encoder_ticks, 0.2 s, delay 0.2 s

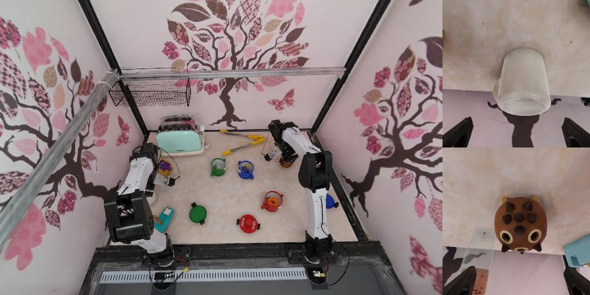R joints 11 131 118 -75 30 -93, 458 -304 102, 11 -49 -86, 97 23 0, 94. L joints 10 89 69 -64 -23 100, 271 418 127, 3 40 -92, -100 -1 -4, 93. Camera -139 68 879, 65 0 -76, -2 -100 -1
2172,3542,3394,1190,2393,985,94,2157,3065,2828,1322,1790,3190,93

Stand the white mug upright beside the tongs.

2172,3546,3395,1190,2392,985,94,2157,3075,2837,1298,1781,3190,94
